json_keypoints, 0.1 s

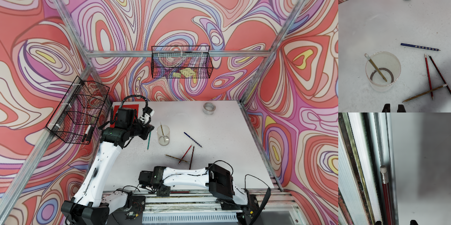R 65 93 39, -2 -9 -100, 100 -5 -1, 25. L 306 160 291, 52 -56 -65, -64 -75 14, 6. Camera -84 69 904, 62 0 -78, -1 -100 -1
{"right": {"points": [66.9, 104.3, 158.6, 42.4, 94.3, 39.4, 87.7, 92.0, 38.9]}, "left": {"points": [243.5, 226.8, 368.7, 297.3, 150.2, 292.5, 313.8, 169.6, 289.0]}}

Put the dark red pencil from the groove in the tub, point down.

{"right": {"points": [58.0, 114.7, 158.8, 33.9, 102.1, 39.6, 79.9, 102.0, 39.2]}, "left": {"points": [251.1, 230.1, 375.7, 311.1, 152.6, 305.6, 323.9, 167.7, 302.8]}}
